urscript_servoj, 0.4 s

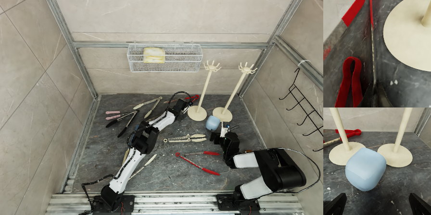R joints 8 89 17 50 12 2, 367 -291 75, 92 -9 -38, -8 -100 5, 94. L joints -36 153 129 -23 -10 23, 555 -69 19, 64 -27 -72, -68 -63 -37, 6. Camera -115 85 886, 64 -2 -77, -1 -100 1
servoj([0.1403, 1.5550, 0.2895, 0.8664, 0.2108, 0.0347]) # right
rq_move(0) # right
servoj([-0.6301, 2.6659, 2.2471, -0.4041, -0.1674, 0.3929]) # left
rq_move(238) # left

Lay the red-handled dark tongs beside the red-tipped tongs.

servoj([-0.6302, 2.6017, 2.3893, -0.6190, -0.1664, 0.3910]) # left
rq_move(255) # left
